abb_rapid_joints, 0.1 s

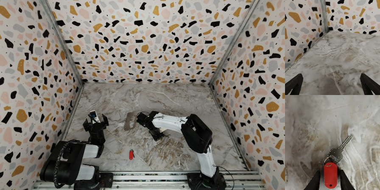R joints 51 120 84 -62 15 117, 255 -61 15, 12 -29 -95, -91 -42 2, 34. L joints -8 80 8 57 -31 -4, 328 347 112, 90 39 -21, 39 -92 -6, 95. Camera -121 57 875, 64 -1 -76, 0 -100 2
T_ROB_R: MoveAbsJ [50.8,120.3,83.9,-62.4,15.4,117.1], vmax, fine, tool0;
T_ROB_R: g_MoveTo 34.3;
T_ROB_L: MoveAbsJ [-8.2,80.0,8.2,57.4,-30.5,-3.7], vmax, fine, tool0;
T_ROB_L: g_MoveTo 94.8;

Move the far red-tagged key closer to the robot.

T_ROB_R: MoveAbsJ [50.8,120.3,83.5,-61.9,15.7,117.1], vmax, fine, tool0;
T_ROB_R: g_MoveTo 27.2;
